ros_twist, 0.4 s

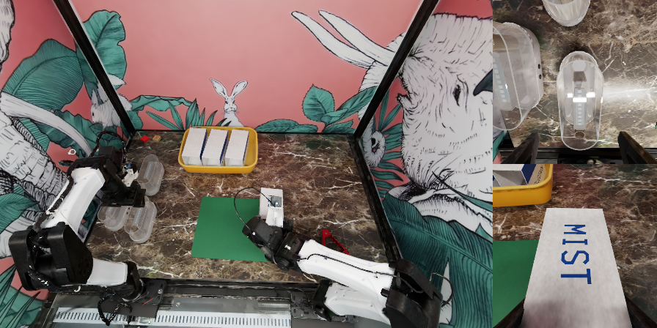R 230 -130 132, 78 1 -62, -1 -100 -3, 79. L 241 358 146, 8 2 -100, 5 -100 -2, 80. Camera -106 -73 878, 60 5 -80, 8 -100 0

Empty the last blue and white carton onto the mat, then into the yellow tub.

right_twist: {linear: {x: -0.062, y: 0.100, z: -0.002}, angular: {x: -0.04, y: 0.17, z: 0.17}}
right_gripper: {position: 0.075}
left_twist: {linear: {x: 0.000, y: 0.000, z: 0.000}, angular: {x: 0.00, y: 0.00, z: 0.00}}
left_gripper: {position: 0.080}
